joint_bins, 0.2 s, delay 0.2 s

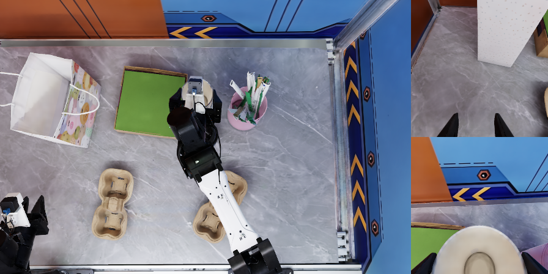R joints 27 114 95 -16 26 17, 535 -117 206, 86 -6 -51, -7 -100 1, 88. L joints 10 34 27 -28 6 4, 248 336 152, 81 5 -58, 7 -100 0, 38. Camera 288 -137 1152, 14 0 -99, -1 -100 0

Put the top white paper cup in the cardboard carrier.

128 131 159 101 128 128 235 128 128 128 128 128 128 105
